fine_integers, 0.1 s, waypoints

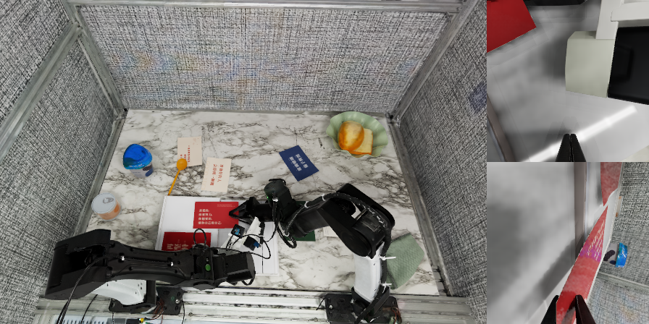R 260 69 44, 10 90 -43, 5 42 90, 13. L 115 68 44, 45 -21 -87, -41 -91 1, 0. Camera -132 24 933, 56 2 -83, 4 -100 0
25988,6929,4434,1426,26015,16505,1338,11488,6827,4375,28652,-6044,7612,0

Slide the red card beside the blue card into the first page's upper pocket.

25138,7571,4508,770,26201,16782,1390,10922,7625,3602,29070,-6385,7097,0
